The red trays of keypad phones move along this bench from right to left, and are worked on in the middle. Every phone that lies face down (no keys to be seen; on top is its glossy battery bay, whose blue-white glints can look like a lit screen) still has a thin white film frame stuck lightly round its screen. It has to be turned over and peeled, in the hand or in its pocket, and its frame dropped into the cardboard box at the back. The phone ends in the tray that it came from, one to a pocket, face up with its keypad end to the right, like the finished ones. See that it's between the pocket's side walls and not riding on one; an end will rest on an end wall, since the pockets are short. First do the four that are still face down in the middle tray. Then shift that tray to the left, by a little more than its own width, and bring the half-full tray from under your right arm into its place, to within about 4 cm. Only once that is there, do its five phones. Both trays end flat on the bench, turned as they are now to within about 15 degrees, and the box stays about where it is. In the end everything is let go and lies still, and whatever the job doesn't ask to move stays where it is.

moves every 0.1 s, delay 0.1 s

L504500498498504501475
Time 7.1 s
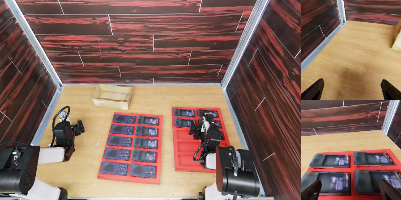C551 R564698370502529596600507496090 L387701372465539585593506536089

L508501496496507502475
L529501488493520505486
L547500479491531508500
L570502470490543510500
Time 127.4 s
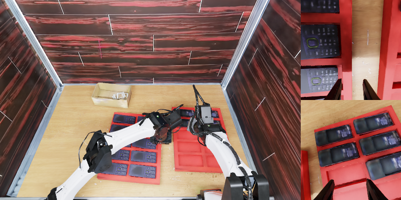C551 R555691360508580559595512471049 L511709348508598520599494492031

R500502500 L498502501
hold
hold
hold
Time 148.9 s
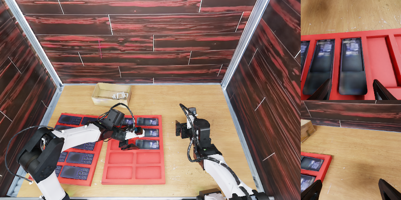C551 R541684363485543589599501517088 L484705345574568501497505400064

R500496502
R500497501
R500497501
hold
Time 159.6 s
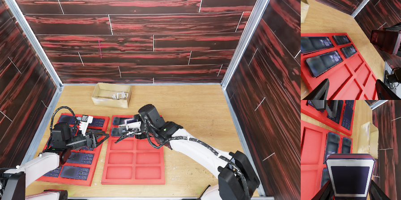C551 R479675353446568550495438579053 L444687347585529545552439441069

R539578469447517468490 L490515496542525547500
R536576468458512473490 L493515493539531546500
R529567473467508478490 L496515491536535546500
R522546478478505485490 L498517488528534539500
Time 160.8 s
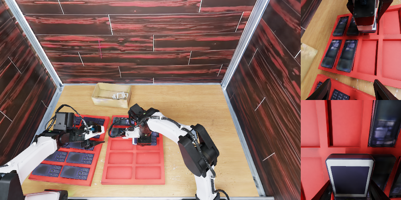C551 R487706347484598507497492600053 L440690347572561534518531407066

R507503494495501498490 L501503497
R504502496497501499490
R501502497
hold
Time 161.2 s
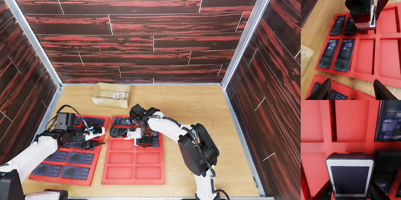C551 R490707345486599503499497600053 L441691346572562532517529406066

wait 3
R499500500500501500490
R499503500
R499505500499501499490
R499510500498500498490
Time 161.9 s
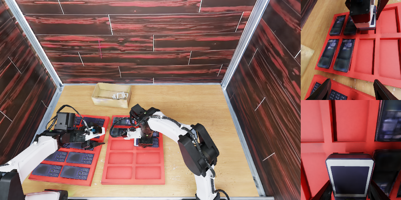C551 R490707345486599503500497600053 L441691346572562532517529406066

R499515500497500497490
R499516501497500497490
R499513502498500498490
R498507503
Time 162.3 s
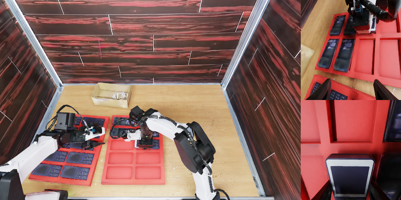C551 R490712344490599499500501600053 L441691346572562532517529406066

R497503503500500500490
R497501503
R497500503
R497500503
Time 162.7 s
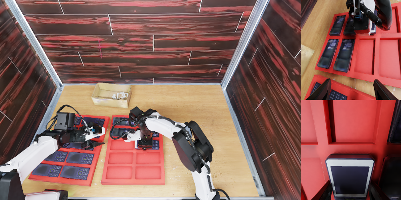C551 R490713344490600498500502600053 L441691346572562532517529406066

R497500503
R497500503
R498500502
hold
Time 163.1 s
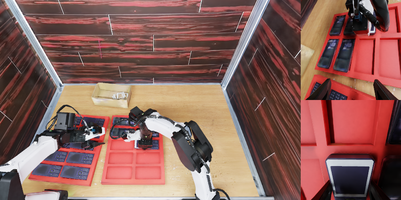C551 R490713345490600498500502600053 L441691346572562532517529406066

hold
hold
R499500500500500500514
R500500500500500500510
R500500500500500500509
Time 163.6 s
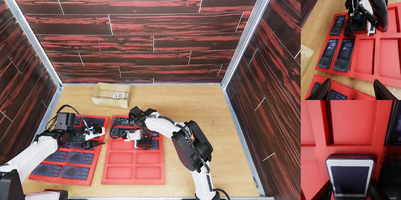C551 R489713345490599498500502600059 L441691346572562532517529406066

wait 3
R501494499501500501500
R500488500503500502500
R500478500505500504500
R500468500507500506500
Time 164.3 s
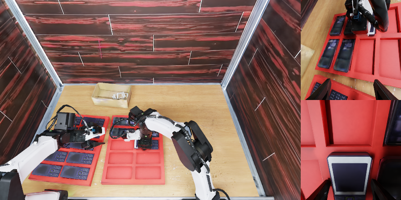C551 R489713345490599498500502600064 L441691346572562532517529406066

R501470500507500505500
R502478499505500504500
R506489497501508502500
R510496496498516501500
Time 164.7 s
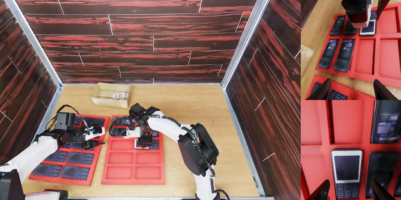C551 R489706346485599504501496600064 L441691346572562532517529406066

R514496495495536502500
R516493497493553503500
R514491499492567505500
R510490501491575505500
